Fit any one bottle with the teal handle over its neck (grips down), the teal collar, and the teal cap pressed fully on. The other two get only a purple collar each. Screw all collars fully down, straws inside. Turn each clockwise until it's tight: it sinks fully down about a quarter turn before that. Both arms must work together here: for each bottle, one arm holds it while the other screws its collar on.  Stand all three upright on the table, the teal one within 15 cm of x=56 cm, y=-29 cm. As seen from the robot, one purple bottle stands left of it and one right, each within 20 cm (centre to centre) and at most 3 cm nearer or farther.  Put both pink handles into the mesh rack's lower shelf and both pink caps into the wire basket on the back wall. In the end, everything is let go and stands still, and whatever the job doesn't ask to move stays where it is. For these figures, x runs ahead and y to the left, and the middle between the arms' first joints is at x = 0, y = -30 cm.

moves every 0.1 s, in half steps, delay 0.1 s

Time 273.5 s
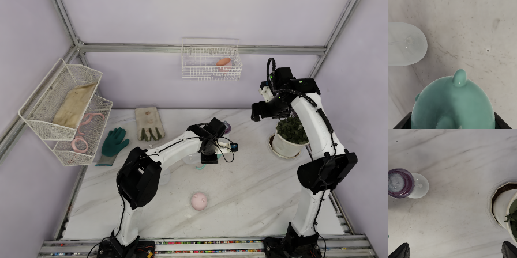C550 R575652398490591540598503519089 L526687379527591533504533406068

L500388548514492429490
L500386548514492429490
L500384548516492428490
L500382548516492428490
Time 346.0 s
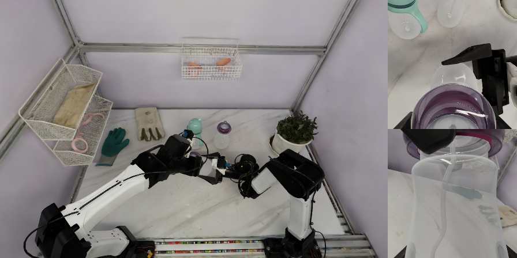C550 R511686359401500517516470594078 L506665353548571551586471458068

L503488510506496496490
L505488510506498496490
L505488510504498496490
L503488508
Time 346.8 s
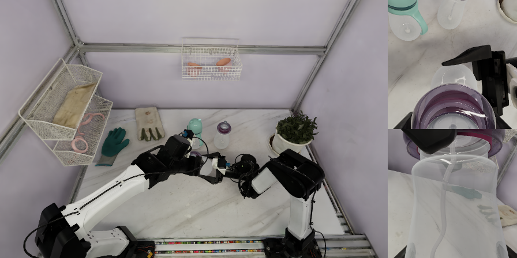C550 R511686360401500517516470594078 L506665354548570552586471459068

L504492504
L504492504
L504492504
L504492504
L504492504
L502492504
L504492504
L504492502
L502494502
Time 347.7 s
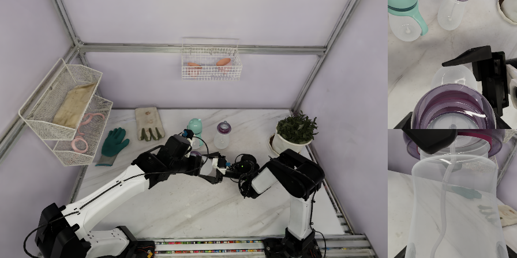C550 R511685360401500517516470594078 L506665354548570553586471459068

L502494502
L502494502
L502494502
L502494502
L502494502
L502496500
L502496500
R500502498498498498516 L502496500
R500504498498498498516 L502496500
R500504498498498498514 L502496500
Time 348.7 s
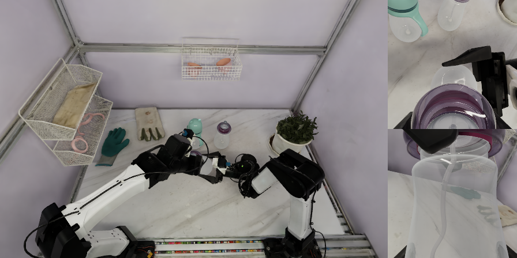C550 R511685360401500517516470594085 L507663354549569553586470459068

L496510494
L496512494
L496512494
L496512494
L496512494
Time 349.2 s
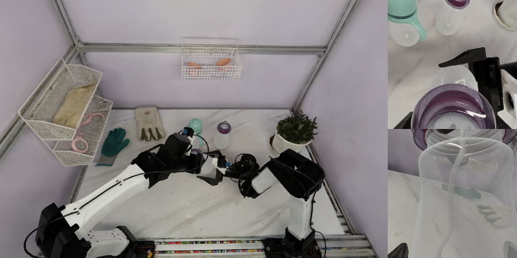C550 R511685360401500517516470594092 L507662355550568554586470459068

L496512494
L496510494
L496510494
L496510496
L496510496
L496508496
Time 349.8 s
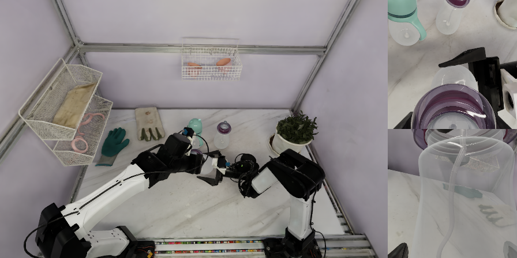C550 R511686360401501516515471594092 L507663355550568554586470459068

L496508496
L496506496
L498506496
R500496502 L498506498
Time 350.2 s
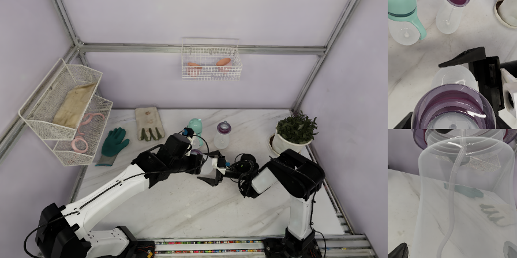C550 R511686359401501516515471595092 L507663355550568554586470459068

R500496502 L498506498
R500496502 L498504498
R500496502 L498504498
R500496502 L498504498
R500496502 L498504498
R500496502 L498504498
R500496502 L498504498
R500496502 L498504498
R500496502 L498504498
R500496502 L498504498
R500496502 L498504498
L498504498
L498504498
L498504498
L498504496
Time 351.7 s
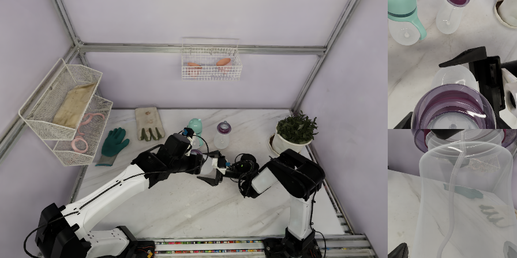C550 R511686359401501516515471594092 L507663355550568554586470459067

L500504496
L478512504
L457518511
L436524525498502504490
L434522531500506506490
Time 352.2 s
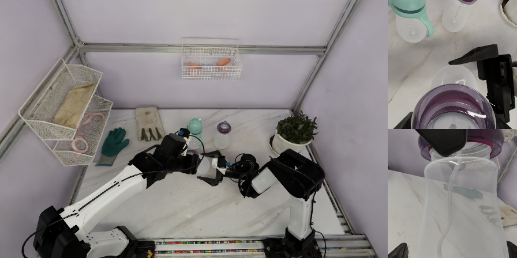C550 R511686359401501516515471594092 L502665356548569554587470461067

L454514526500510504490
L463516533497518510490
L467514545493522517490
L462516557490524521490
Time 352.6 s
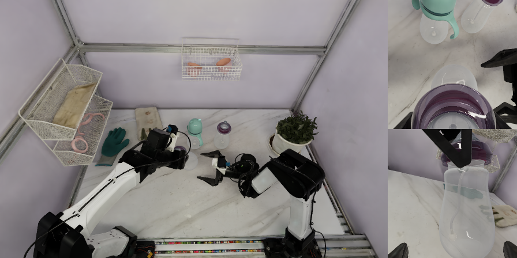C550 R511686359401501516515471594092 L491668363545571554588474461067

L463510561488526523490
L460510557488528523490
L460512557486528525490
L472514532485524519490
